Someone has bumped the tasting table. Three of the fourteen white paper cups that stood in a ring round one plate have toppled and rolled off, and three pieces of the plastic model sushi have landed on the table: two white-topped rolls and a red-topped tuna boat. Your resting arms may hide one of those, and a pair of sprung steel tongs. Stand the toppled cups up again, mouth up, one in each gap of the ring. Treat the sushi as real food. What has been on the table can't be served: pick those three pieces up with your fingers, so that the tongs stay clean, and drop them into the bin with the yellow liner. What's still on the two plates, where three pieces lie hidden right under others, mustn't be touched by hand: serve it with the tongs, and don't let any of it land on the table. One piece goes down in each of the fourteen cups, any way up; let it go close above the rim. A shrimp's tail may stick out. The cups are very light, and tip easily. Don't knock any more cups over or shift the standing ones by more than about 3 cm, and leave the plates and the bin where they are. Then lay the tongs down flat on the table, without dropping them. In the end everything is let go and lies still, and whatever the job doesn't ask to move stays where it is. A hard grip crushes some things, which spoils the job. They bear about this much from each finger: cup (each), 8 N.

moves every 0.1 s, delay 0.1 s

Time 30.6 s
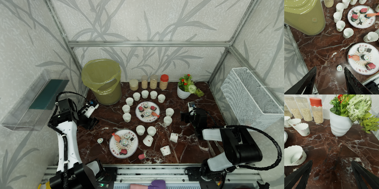C550 R583701379493547588599491513094 L429676342525584549583507445064

L506558470496519502500
L505551475497516501500
L505546478497514500500
L508535482497510498500
L509527483495507496500
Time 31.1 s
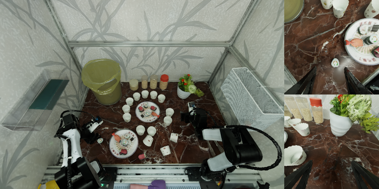C550 R583701379493547588599491513094 L430698331530588537574504433064

L508514488497504496500
L507507491498503497500
L507502493498502497500
L508502492498502496500
L508501492497501496500
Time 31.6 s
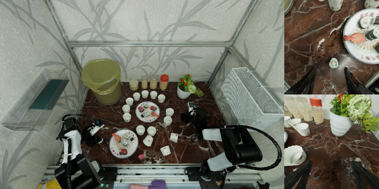C550 R583701379493547588599491513094 L430701330530588536572504431064

L508501492497501496500
L508501492497501496500
L507501493498501496500
L506501495498501497500
L505500497
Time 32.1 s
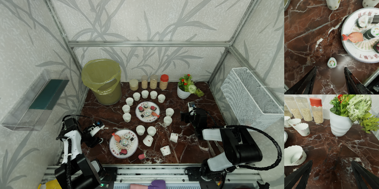C550 R583701379493547588599491513094 L431702328532588534571501430064

L503499500
L502499501
hold
hold
hold
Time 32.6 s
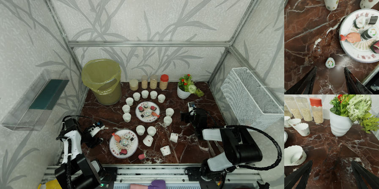C550 R583701379493547588599491513094 L432702328534588534571500430064

L497505504502500501500
L494511507503500502500
L493522508504500502500
L492529509504500503500
L493529508504500503500
L493525507504499503500
L494519505503499502500
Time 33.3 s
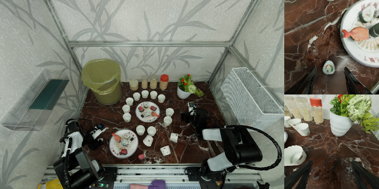C550 R583701379493547588599491513094 L432712328535588533571498430064

L496517502501499501500
L496510503
L496505503
L495501504502500502500
L496501504
